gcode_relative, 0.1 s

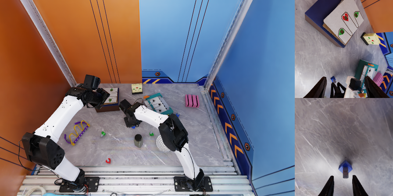R 344 39 59, 25 12 -96, 40 -92 -1, 29. L 405 197 236, 56 -15 -82, 62 -57 53, 61. Camera -134 -58 879, 65 0 -76, 0 -100 0

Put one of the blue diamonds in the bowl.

T1 G91 G1 X-0.1 Y0.1 Z-2.8 A-0.1 B0.1 C0.1 S30.0
T2 G91 G1 X0.0 Y0.0 Z0.0 A0.0 B0.0 C0.0 S61.5
